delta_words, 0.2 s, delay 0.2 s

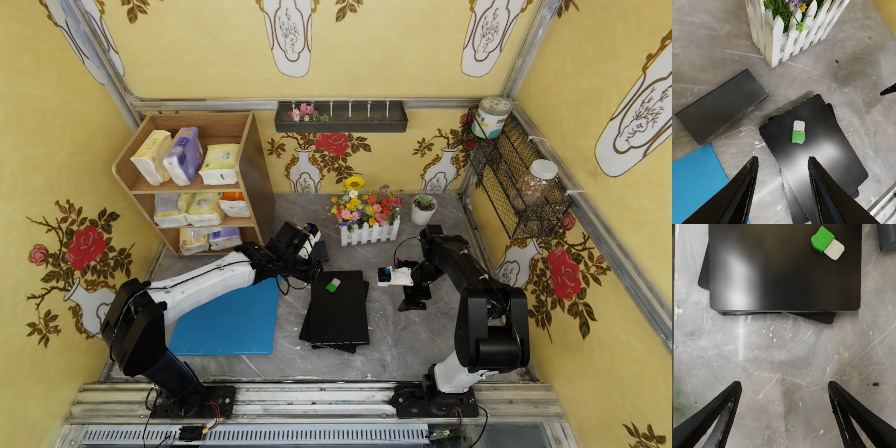R 175 791 396, -42 91 -1, -3 -1 100, 89. L -76 739 453, 39 82 42, 86 -17 -48, 51. Camera 882, -1 77 64, 100 1 0

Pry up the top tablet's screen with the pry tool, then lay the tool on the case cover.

R left 2 up 1 near 3 tipnear 1 L right 29 down 38 near 12 tipnear 4 cw 8 tipleft 14 open 1
